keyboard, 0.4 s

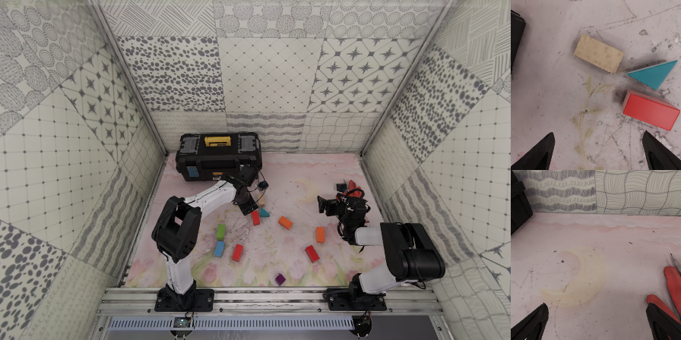R 337 808 501, -18 39 90, 98 6 17, 93. L -33 813 478, 15 94 31, 52 19 -84, 82. Camera 903, 0 78 63, 100 -1 0

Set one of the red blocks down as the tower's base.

L> d32 f22 s7 k9 e10 j6
